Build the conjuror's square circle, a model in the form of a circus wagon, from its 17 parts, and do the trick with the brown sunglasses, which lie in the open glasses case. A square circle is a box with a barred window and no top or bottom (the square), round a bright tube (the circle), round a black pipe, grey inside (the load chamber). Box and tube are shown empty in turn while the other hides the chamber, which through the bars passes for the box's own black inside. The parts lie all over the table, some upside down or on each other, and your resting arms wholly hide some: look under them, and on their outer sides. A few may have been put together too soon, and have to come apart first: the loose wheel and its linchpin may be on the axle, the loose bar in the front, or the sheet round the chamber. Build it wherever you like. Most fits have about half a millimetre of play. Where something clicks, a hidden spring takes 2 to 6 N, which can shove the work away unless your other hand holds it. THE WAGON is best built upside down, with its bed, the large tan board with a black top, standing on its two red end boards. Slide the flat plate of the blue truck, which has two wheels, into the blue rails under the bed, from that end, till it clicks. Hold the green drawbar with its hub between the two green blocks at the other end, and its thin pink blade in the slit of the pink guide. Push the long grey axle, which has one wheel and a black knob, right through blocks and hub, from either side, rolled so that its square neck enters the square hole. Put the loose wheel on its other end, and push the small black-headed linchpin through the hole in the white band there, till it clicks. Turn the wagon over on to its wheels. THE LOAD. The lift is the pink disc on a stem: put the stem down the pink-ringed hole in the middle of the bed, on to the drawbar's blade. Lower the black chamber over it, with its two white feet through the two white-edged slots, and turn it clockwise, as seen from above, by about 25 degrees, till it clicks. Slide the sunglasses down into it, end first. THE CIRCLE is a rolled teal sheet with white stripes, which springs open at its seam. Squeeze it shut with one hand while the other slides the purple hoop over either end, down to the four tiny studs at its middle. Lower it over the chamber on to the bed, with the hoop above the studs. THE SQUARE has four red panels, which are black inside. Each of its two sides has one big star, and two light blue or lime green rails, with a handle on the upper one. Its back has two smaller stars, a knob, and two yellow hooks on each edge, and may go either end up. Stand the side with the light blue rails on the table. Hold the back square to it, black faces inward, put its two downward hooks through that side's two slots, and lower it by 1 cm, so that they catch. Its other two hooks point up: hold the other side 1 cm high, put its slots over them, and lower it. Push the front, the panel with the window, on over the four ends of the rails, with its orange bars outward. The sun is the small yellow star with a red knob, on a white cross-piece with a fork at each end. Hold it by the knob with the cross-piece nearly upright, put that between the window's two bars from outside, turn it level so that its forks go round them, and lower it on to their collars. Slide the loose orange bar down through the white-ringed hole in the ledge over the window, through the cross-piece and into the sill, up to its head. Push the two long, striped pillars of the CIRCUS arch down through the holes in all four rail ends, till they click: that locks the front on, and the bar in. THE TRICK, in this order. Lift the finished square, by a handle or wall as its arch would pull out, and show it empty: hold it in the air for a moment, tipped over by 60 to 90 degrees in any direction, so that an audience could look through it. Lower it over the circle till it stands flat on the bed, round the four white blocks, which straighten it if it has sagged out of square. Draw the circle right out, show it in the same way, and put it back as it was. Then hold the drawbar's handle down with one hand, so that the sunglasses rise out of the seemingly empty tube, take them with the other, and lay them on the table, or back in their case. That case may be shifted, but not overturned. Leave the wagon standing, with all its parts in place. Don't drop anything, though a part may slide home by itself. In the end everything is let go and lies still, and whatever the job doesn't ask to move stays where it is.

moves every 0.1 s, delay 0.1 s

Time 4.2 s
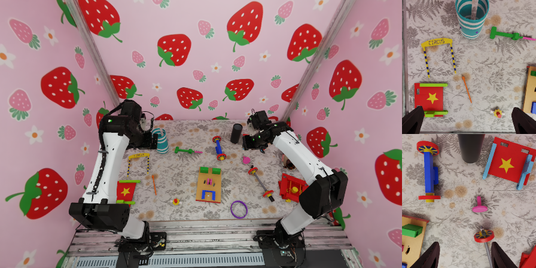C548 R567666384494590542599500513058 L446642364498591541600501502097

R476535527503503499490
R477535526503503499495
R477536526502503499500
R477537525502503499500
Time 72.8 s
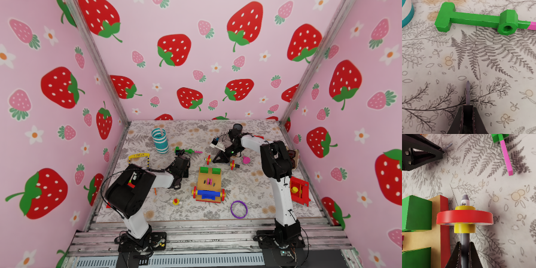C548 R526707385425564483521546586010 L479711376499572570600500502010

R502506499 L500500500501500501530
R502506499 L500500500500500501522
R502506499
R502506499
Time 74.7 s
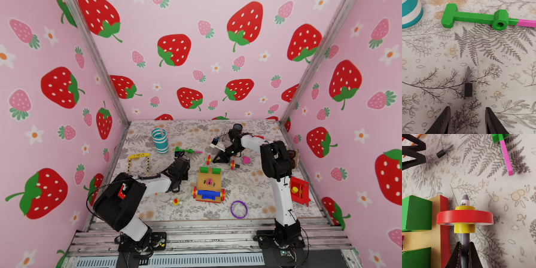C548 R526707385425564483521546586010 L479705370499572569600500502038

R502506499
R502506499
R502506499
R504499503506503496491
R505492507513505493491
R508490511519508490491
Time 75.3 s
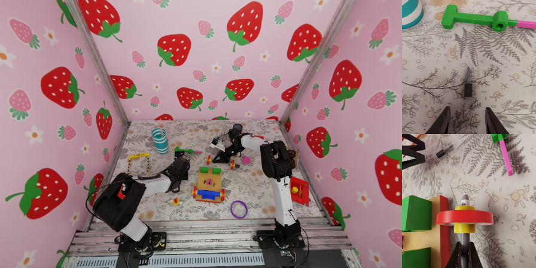C548 R526707385425565485521545587010 L479705370499572569600500502038

R511488515522510488491
R513488519523512488491
R514489521523513488491
R515489522523514488491
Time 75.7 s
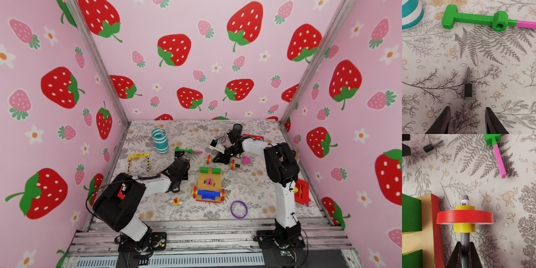C548 R527707386432573502529524593010 L479705370499572569600500502038

R515489520523514488491
R514490517523513489491
R514490515522512489491
R514489515521512490491
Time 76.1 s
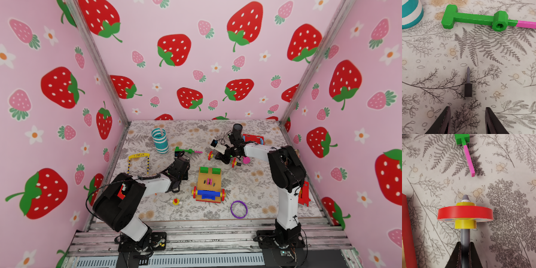C548 R531707392443578528540497592010 L479705370499572569600500502038

R515489514521512490491
R514490511521512491491
R514490509520512491491
R514489509520511490491
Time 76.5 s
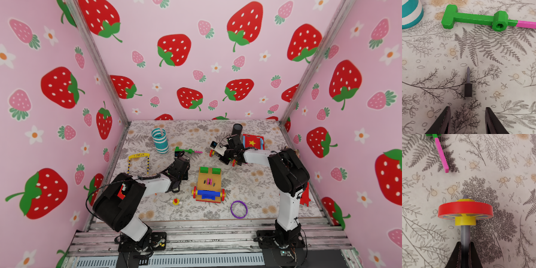C548 R534707398459574554548468581010 L479705370499572569600500502038

R514489509520511490491
R514489508521510490491
R512490507521508491491
R508490504515504494491
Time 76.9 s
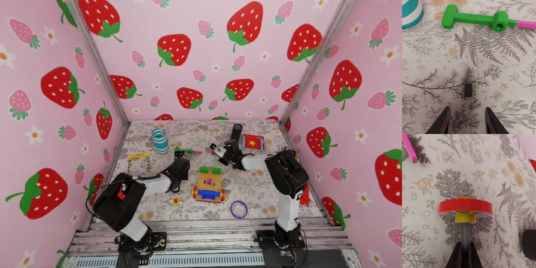C548 R538707401474566571552448568010 L479705370499572569600500502038

R504491504512503496491
R502494504511502496491
R499496503512501497491
R496497501510499498491
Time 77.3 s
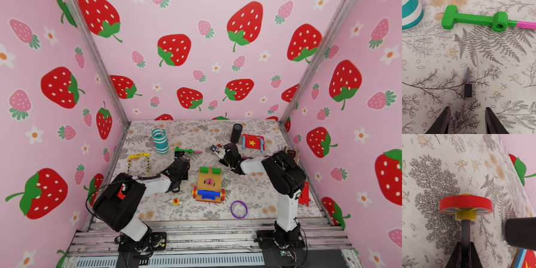C548 R543707403486558580552435556010 L479705370499572569600499502038

R494499499506497500491
R491501497502495501491
R489500495500493502491
R487500493499492503491
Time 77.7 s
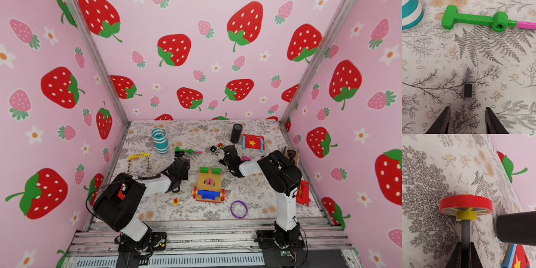C548 R545707405493551586552429547010 L479705370499572569600499502038

R486500492498491503491
R486500492498492503491
R486500492498492503491
R486500492498492503491
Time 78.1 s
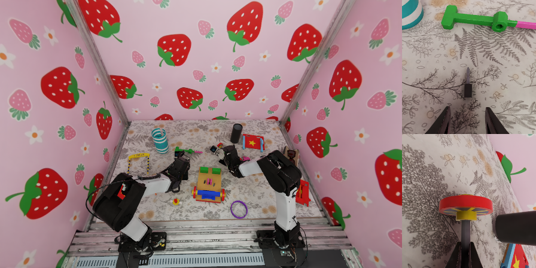C548 R545707405493551586552428547010 L479705370499572569600499502038

R487500493498492503491
R489500494498493503491
R489500494497493503491
R490500495497494503491
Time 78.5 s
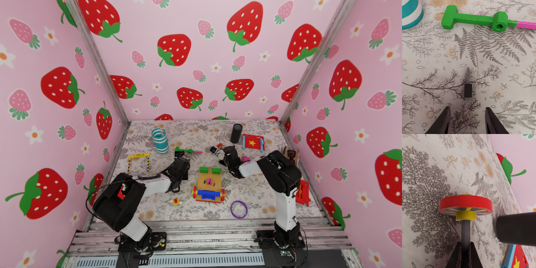C548 R544707405491551586551428548010 L479705370499572569600499502038

R492500496498496503491
R494499498499497502491
R496499499
R498499500
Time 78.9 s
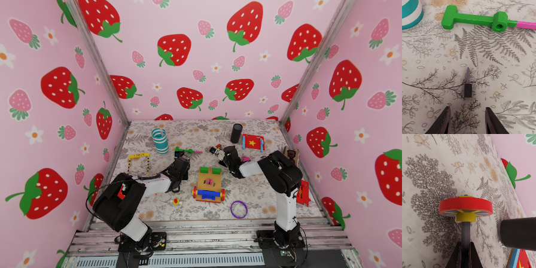C548 R542707404486552584550430551010 L479705370499572569600499502038

hold
hold
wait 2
R500499501500501500530
R500499501500501500530
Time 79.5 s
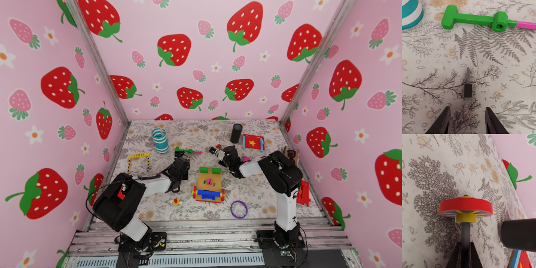C548 R542707403486553584549431552013 L479705370499572569600499502038

R500498502501501500522
R501492506504502502500
R501493506504502502500
R501493506504502502500
R502491502503502501500
R503489498503502501500
R505483486503501501500
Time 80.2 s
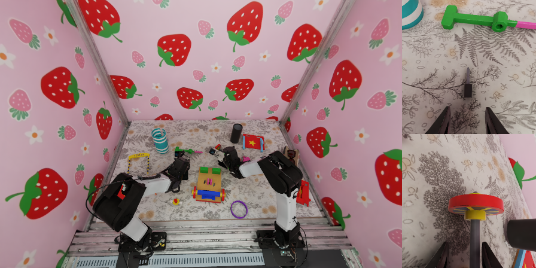C548 R542709402485555582548431555038 L479705370499572569600499502038

R507476475503501501500
R507477480503502501500
R504477494504503502500
R503482504505503502500
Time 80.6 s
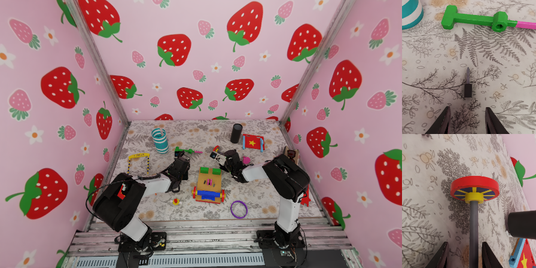C548 R542707395484556581547432556038 L479705370499572569600499502038

R504485505504503501500
R504484505504503502500
R504485505504503501500
R503485505504503502500
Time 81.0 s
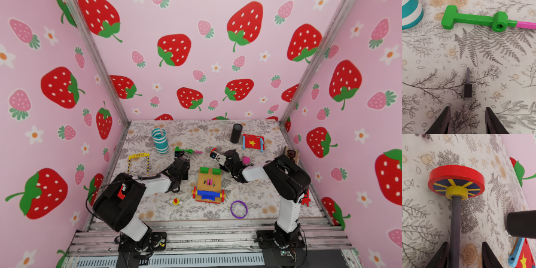C548 R542707394484556581547432556038 L479705370499572569600499502038

R503487505504502502500
R502491504503502501500
R501495503
R500498502
